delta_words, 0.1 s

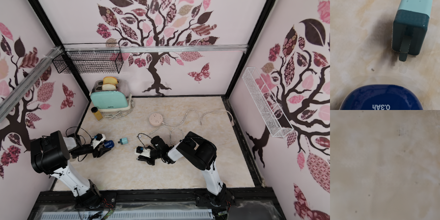R -162 856 335, -87 50 -2, -2 0 100, 8. L -381 850 417, 71 54 45, 53 1 -85, 56. Camera 869, -1 77 64, 100 1 0

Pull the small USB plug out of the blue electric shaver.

R right 0 close 8 L down 2 near 2 tipaway 0 close 41
